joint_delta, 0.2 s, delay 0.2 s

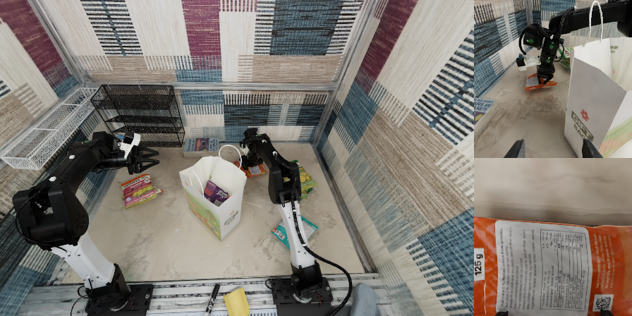R joints 14 148 136 -62 -1 -10, 546 -167 32, 25 9 -96, 40 -92 2, 58. L joints 11 104 91 -61 78 74, 395 213 272, 24 -95 -20, -97 -24 1, 44. Camera -109 -69 807, 68 -3 -73, -4 -100 1

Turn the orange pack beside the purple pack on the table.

R489518488516513275499 L500500500500500500501
